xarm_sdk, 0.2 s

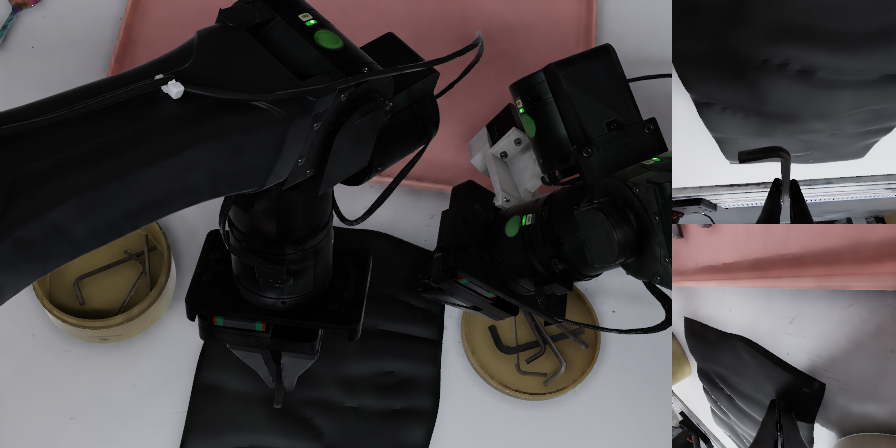R 290 -85 17, 10 58 -81, -16 -79 -59, 0. L 212 17 58, -35 0 -94, -15 -99 5, 5. Camera 3 1 701, 44 -3 -90, -1 -100 3
right.set_servo_cartesian([290.2, -85.3, 17.3, -144.2, 0.9, -10.8])
right.set_gripper_position(0)
left.set_servo_cartesian([211.5, 17.4, 57.6, 176.8, 20.3, -9.7])
left.set_gripper_position(43)

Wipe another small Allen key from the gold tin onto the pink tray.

right.set_servo_cartesian([288.7, -88.9, 14.5, -145.8, 1.2, -10.8])
left.set_servo_cartesian([301.4, 32.2, 73.1, 174.2, 9.4, -9.4])
left.set_gripper_position(0)
